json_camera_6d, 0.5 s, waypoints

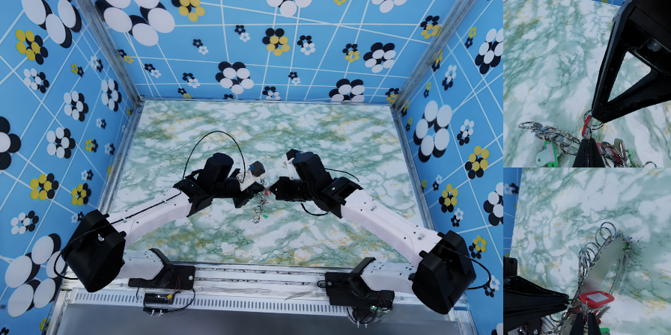R 69 67 837, -60 6 79, 79 15 59, 3. L 26 66 843, 81 6 58, 30 81 -51, 1. Camera 918, -1 -50 -87
{"right": {"position": [0.069, 0.067, 0.837], "rotation": [0.083, -0.988, 0.134, 0.792, 0.146, 0.592], "gripper": 0.003}, "left": {"position": [0.026, 0.066, 0.843], "rotation": [0.500, -0.584, -0.640, 0.297, 0.809, -0.507], "gripper": 0.001}}

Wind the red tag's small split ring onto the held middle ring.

{"right": {"position": [0.070, 0.076, 0.841], "rotation": [0.057, -0.982, 0.178, 0.797, 0.152, 0.584], "gripper": 0.000}, "left": {"position": [0.030, 0.064, 0.839], "rotation": [0.504, -0.496, -0.707, 0.211, 0.865, -0.456], "gripper": 0.000}}
